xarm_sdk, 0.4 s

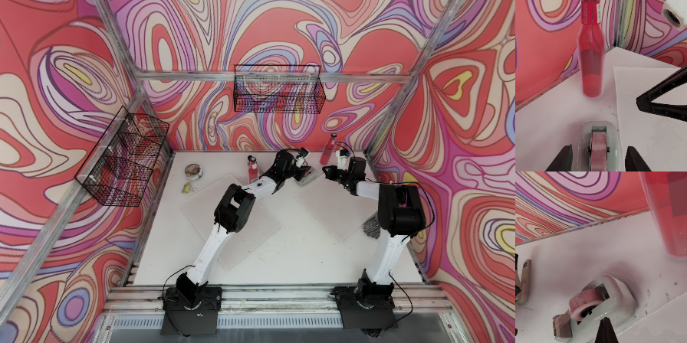R 531 -253 100, 77 45 -45, 19 -84 -51, 0. L 534 -156 125, 57 -77 -29, -80 -60 0, 39. Camera -130 82 883, 64 -1 -77, -1 -100 1
right.set_servo_cartesian([531.2, -252.6, 100.1, -131.6, -47.0, -26.9])
right.set_gripper_position(0)
left.set_servo_cartesian([533.5, -155.9, 124.9, -179.3, -73.0, -54.1])
left.set_gripper_position(353)

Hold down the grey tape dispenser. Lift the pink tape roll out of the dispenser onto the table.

right.set_servo_cartesian([533.2, -246.2, 103.3, -130.0, -46.5, -26.2])
left.set_servo_cartesian([538.6, -155.6, 105.7, -179.8, -70.7, -52.1])
left.set_gripper_position(342)
